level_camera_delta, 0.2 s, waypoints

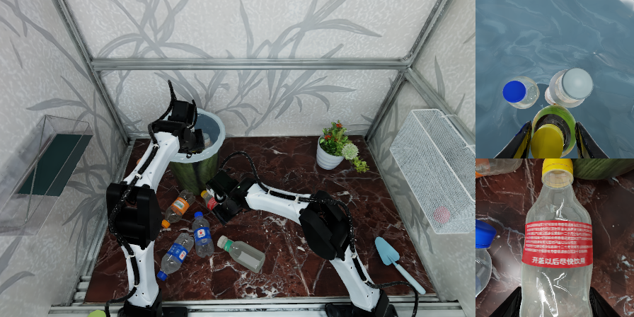R -44 843 446, -26 93 25, 71 1 71, 62. L -156 677 631, 8 81 58, 99 -15 7, 44. Camera 886, 0 77 64, 100 0 0

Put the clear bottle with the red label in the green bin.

R508505494497500496460 L497465498500499497501
